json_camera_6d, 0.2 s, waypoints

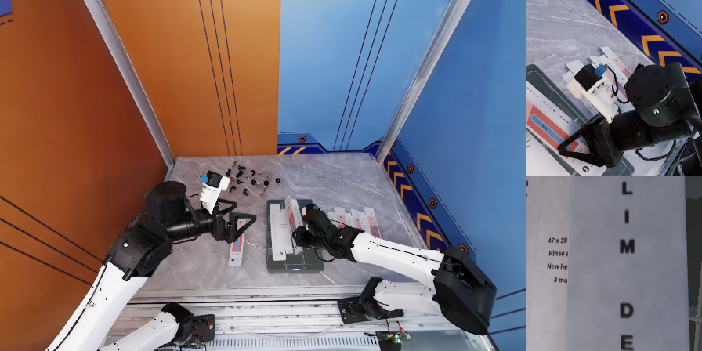R 129 226 814, -40 15 90, 91 20 37, 29. L -55 93 554, 83 -11 55, 56 22 -80, 95. Camera 847, -3 -67 -74
{"right": {"position": [0.129, 0.226, 0.814], "rotation": [0.127, -0.967, 0.220, 0.908, 0.203, 0.368], "gripper": 0.029}, "left": {"position": [-0.055, 0.093, 0.554], "rotation": [0.029, -0.969, -0.244, 0.563, 0.217, -0.798], "gripper": 0.095}}

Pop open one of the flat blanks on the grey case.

{"right": {"position": [0.133, 0.229, 0.819], "rotation": [0.153, -0.964, 0.218, 0.912, 0.222, 0.343], "gripper": 0.026}, "left": {"position": [-0.056, 0.093, 0.554], "rotation": [0.029, -0.970, -0.242, 0.562, 0.216, -0.799], "gripper": 0.095}}
